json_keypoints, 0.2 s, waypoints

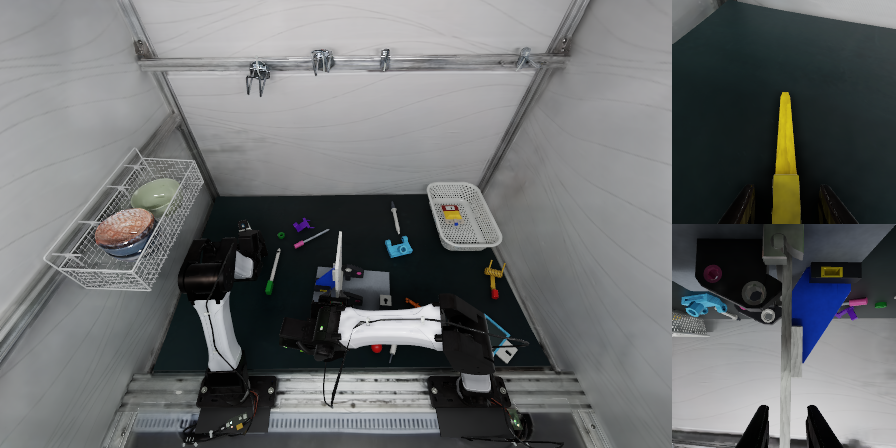R 204 46 163, 87 -10 -48, 11 99 -1, 22. L 485 368 17, 80 30 -52, 34 -94 0, 43. Camera -134 37 862, 65 1 -76, 0 -100 -1
{"right": {"points": [99.3, 58.2, 220.5, 201.6, 25.4, 163.1, 206.2, 67.6, 162.8]}, "left": {"points": [388.7, 333.0, 79.3, 496.0, 338.9, 17.2, 474.3, 398.1, 17.5]}}

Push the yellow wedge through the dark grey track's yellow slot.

{"right": {"points": [99.2, 58.2, 220.4, 201.5, 25.1, 162.9, 206.1, 67.6, 162.6]}, "left": {"points": [388.9, 332.7, 79.5, 488.6, 359.0, 17.3, 481.7, 377.8, 17.4]}}
